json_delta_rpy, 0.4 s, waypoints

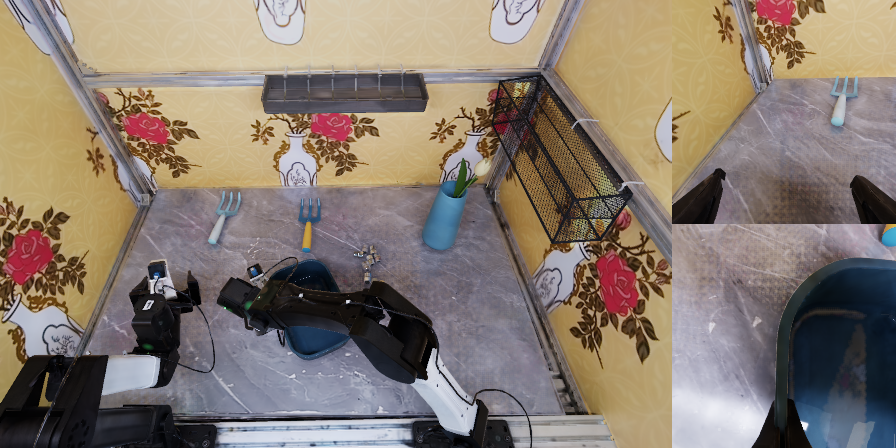R 275 94 57, 50 5 -87, 38 -91 17, 5. L 329 351 124, 93 30 -21, 27 -95 -16, 92. Camera -133 -52 875, 64 0 -77, -2 -100 -1

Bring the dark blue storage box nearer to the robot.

{"right": {"position": {"x": -3.3, "y": -8.2, "z": -6.0}, "rotation": {"roll": -2.6, "pitch": 1.0, "yaw": 0.1}, "grip": 0.00}, "left": {"position": {"x": 0.1, "y": 0.0, "z": 0.1}}}
